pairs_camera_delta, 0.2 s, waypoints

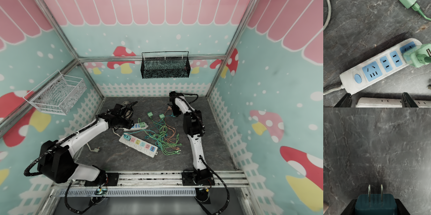R 135 60 934, 14 55 83, 18 81 -56, 40. L -248 123 777, 15 25 96, 93 28 -22, 56. Camera 795, 0 -63 -77

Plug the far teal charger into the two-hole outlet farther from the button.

R: position x=-58 y=-46 z=+0 rotation rx=+10.9 ry=-18.2 rz=+14.4 grip=-40 | L: position x=+1 y=-70 z=-34 rotation rx=+1.5 ry=+15.2 rz=+17.6 grip=+1
